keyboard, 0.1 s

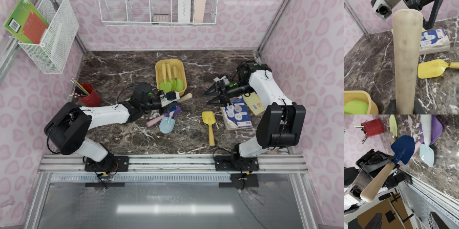R 150 670 421, -87 49 -5, 49 83 -26, 52. L 23 718 437, 91 32 28, 18 30 -94, 16. Camera 877, -1 89 46, 100 1 0

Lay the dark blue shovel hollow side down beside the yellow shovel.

R> a10 r6 s2 k1 e1 j2 L> a3 r1 s1 i2 e1 l1 x16
